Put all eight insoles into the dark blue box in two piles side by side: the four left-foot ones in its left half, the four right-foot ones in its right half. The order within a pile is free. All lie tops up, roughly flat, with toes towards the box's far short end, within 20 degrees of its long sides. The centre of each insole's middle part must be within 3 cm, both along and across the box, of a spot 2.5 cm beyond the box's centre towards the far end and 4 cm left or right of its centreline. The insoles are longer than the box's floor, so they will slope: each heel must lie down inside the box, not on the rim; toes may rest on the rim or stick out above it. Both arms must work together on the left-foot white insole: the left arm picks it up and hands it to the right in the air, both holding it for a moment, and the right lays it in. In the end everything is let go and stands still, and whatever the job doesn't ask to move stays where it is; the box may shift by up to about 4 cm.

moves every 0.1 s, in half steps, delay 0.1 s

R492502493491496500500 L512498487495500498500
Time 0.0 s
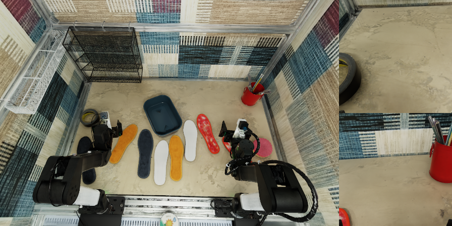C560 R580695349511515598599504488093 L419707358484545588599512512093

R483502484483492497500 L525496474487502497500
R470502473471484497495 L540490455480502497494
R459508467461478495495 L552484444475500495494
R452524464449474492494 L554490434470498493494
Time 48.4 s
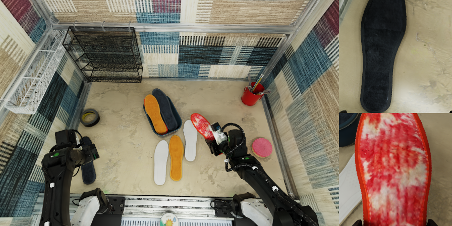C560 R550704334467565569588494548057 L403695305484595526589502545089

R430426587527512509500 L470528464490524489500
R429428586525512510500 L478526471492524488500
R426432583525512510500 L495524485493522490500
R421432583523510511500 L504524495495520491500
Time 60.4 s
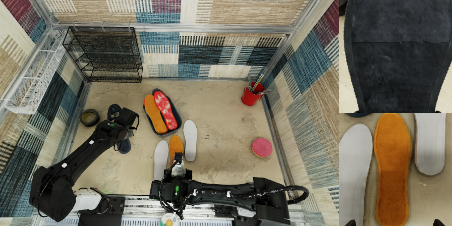C560 R509701294505578563600498494068 L440695339473587541593513535064

R501492502 L559472553508488507500
R498494501 L559474553506488508500
R497496499 L558474551506490508500
R497496499 L557478550505490511500
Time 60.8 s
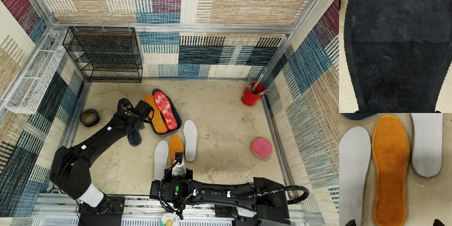C560 R509700294506577564600497494068 L452695348470586541592514537064

L556480548505490511500
L556482548504490512500
L554484549503492510500
L552486545503492510500
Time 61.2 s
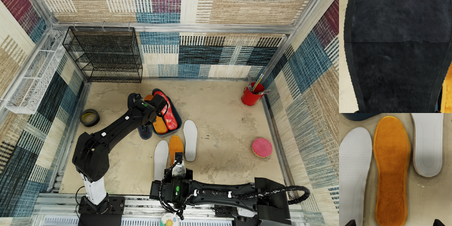C560 R509700294505577564600498494068 L465696356467585540590516540064

L545486540504492512500
L529484526502494513500
L519484520501494511500
L513482516501494511500
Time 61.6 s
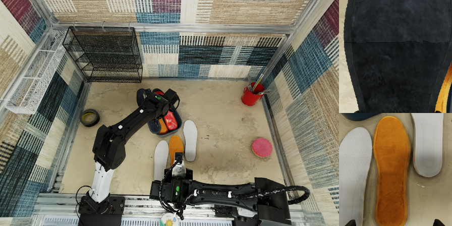C560 R509700294505577564600498494068 L475697363465585540589517541064

L513482520503496510500
L512484514501496511500
L504486507501498511500
L498484505501498511500
